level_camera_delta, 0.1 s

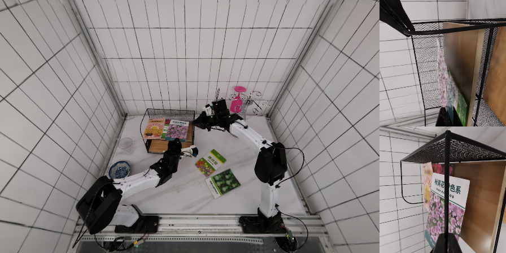R 19 646 576, -82 49 30, 51 86 -2, 5. L -69 681 485, 8 23 97, -3 97 -22, 3. Camera 889, 0 76 65, 100 0 0

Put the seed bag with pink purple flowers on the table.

R500500500500500500495 L474502428506512499497
